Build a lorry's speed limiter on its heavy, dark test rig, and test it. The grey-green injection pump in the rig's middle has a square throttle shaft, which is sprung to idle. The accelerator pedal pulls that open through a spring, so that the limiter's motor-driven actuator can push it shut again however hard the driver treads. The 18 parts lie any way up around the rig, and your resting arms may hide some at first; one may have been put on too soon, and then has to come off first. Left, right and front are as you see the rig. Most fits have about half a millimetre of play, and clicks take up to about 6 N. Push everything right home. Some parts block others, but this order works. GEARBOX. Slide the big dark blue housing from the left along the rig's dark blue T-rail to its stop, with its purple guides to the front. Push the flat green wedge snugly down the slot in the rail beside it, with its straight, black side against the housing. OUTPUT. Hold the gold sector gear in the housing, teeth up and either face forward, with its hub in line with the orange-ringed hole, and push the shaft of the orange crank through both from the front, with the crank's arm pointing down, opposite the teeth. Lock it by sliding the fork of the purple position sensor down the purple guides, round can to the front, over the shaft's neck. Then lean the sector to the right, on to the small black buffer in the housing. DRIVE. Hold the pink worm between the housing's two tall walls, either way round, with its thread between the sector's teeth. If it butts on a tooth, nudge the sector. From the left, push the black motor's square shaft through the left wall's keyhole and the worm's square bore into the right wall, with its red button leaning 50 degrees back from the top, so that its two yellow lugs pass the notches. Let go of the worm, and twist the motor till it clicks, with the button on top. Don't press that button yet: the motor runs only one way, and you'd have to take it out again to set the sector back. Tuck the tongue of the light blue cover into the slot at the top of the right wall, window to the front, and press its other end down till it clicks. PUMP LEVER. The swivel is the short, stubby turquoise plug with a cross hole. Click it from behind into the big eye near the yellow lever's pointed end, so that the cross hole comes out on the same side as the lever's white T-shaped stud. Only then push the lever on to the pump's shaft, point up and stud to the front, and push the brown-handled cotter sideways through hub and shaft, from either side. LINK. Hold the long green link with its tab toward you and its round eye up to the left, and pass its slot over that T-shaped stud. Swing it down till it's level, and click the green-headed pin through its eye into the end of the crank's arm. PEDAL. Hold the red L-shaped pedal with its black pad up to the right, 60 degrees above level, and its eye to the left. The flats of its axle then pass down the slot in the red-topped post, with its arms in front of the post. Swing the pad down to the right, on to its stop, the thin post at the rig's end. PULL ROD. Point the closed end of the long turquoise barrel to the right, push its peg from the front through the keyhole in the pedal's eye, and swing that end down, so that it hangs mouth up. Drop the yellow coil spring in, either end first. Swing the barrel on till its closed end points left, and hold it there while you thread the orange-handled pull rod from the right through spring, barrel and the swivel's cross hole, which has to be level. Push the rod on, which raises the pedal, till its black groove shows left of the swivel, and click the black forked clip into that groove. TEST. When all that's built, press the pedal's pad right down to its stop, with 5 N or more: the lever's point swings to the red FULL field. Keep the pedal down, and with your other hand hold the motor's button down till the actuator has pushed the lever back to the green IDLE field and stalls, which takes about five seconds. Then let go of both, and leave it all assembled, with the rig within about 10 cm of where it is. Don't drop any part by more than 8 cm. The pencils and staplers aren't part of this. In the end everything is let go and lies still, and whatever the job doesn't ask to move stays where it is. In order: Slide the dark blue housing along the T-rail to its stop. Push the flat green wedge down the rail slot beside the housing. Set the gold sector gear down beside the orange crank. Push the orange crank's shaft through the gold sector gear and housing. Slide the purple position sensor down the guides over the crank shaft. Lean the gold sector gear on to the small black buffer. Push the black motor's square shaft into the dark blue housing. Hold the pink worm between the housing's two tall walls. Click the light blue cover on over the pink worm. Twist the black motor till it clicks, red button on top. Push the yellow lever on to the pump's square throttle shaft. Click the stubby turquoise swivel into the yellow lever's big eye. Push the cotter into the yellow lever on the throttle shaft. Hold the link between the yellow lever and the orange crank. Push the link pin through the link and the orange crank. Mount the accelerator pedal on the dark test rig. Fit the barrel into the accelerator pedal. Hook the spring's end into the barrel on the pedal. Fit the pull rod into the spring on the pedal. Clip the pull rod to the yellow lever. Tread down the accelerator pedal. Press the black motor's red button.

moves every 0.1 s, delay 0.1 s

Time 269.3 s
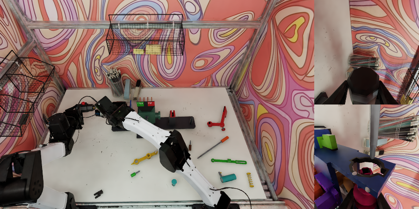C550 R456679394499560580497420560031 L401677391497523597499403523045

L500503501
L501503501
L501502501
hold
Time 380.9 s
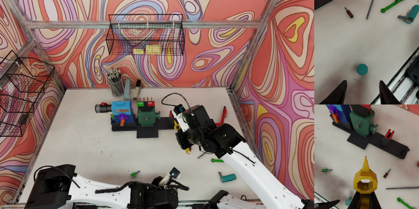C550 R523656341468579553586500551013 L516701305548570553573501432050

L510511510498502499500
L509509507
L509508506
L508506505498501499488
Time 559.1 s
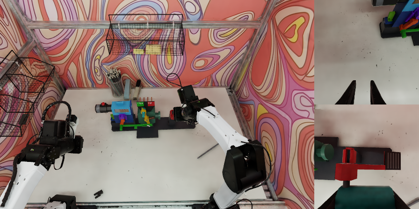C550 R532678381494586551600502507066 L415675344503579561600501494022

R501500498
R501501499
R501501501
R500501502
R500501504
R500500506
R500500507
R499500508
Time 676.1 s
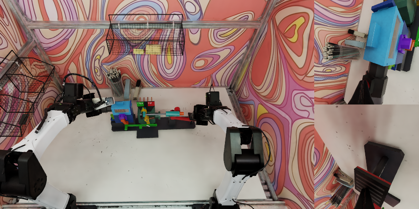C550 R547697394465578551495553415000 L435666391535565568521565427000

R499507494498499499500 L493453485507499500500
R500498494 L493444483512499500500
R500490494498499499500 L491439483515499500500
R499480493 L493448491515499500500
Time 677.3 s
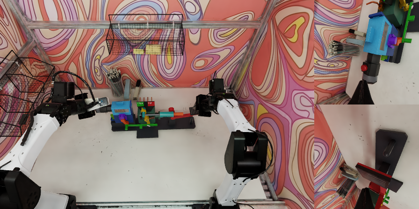C550 R548677394465580549495551414000 L432655381534565568520565427000

R521456499505499499500 L500492504503500500500
R512473497503498499500 L500500502
R503487495501497499500 L501503501
R497499493499497499500 L501503500
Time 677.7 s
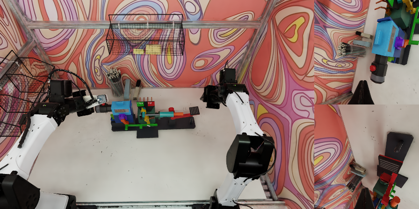C550 R554664396466577554494555417000 L432651382534561571521569431000

R497501494 L500503500
R497500496 L500503500
R498499497 L501503500
R498499498 L500503500
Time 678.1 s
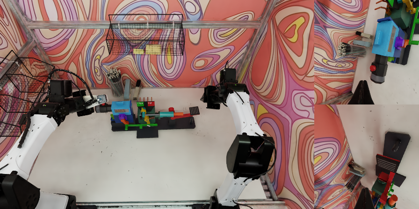C550 R554665395465578552494554416000 L432651382534561571521569431000

R499499498 L500504500
R499499498 L500504500
L500503500
L500502500
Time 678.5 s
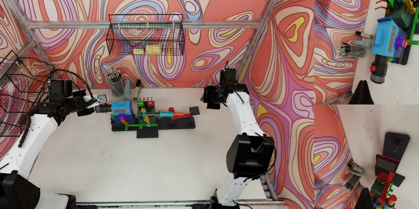C550 R554665395465578552496554416000 L432651382534561571521569431000

hold
hold
hold
hold
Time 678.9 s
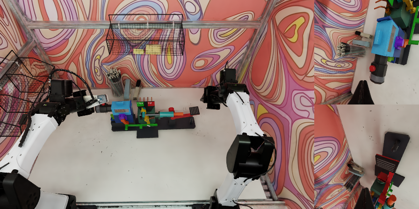C550 R554665395465578552496554416000 L432652382534562571521569430000

hold
hold
hold
hold
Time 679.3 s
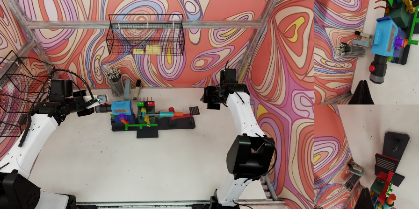C550 R554664394465578552496554416000 L432652382534562571521568430000

R501499497500500500514 L501500495500500500514
R501497492499501500512 L502499491499500500512
R501494487499500500526 L503498485499500500527
R501491483499500500518 L502495480499499500518
R501491480499500500530 L501492476500499500530
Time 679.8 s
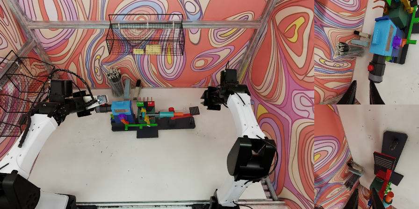C550 R554663392465578552496554416024 L432652381534563570520568429024

R500492478498500500521 L502494474500499500521
R500493479498500500528 L502498475498499500529
R501493480498500500519 L502501476497499500519
R501494484499500500521 L502501480498498499521
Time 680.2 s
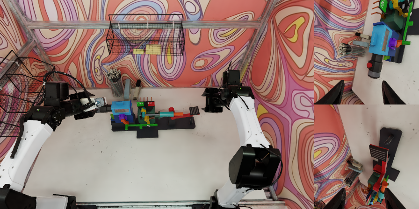C550 R554659387465577553496555417058 L432647375535561571520570431058

R502495487499500500512 L502500483499498499512
R502498492499500500506 L501502488499498499507
R503501496 L500503492
R502504498 L500506495
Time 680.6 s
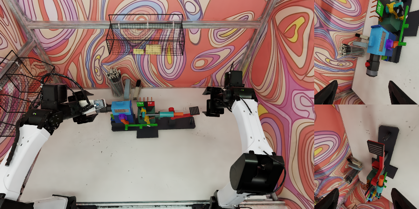C550 R553656382465577553496556417079 L433645371535560572520570431079

R503504499 L500506495
R503504499 L500506495
R502503500 L500506495
R502503500 L500504496
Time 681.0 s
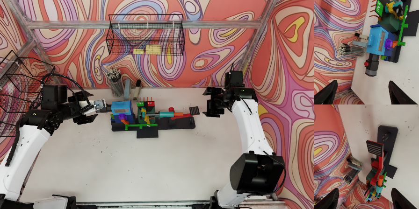C550 R554656382465577553496555417079 L433646371535561571521569431079

R501503500 L500501498
R501502501
R500502501
R500502501
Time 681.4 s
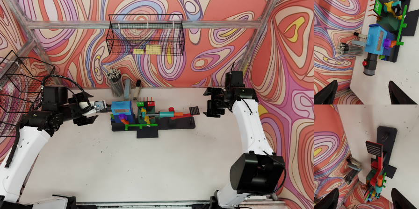C550 R554657382465577553496555417079 L433647370534561571522569431079

R500502501
hold
hold
hold
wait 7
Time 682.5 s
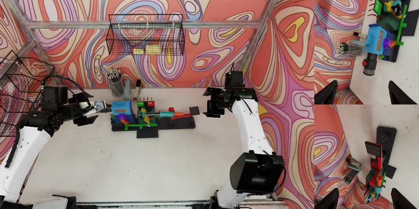C550 R554657382465578552496555416079 L433647370534561571522569430079

hold
hold
hold
hold
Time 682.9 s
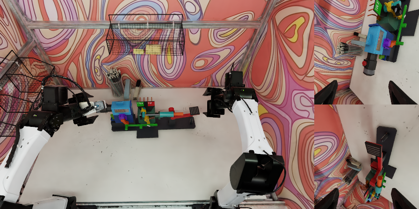C550 R554657382465578552496555416079 L433647370534561571522569430079

hold
hold
hold
hold
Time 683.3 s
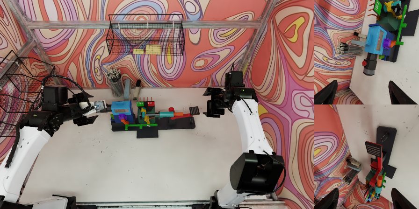C550 R554657382465578552496555416079 L433647370534561571522569430079

hold
hold
hold
hold
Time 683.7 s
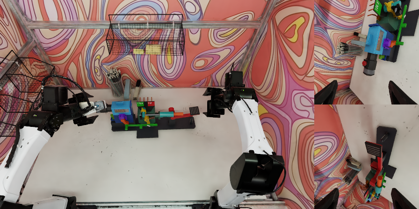C550 R554657382465578552496555416079 L433647370534561571522569430079

done
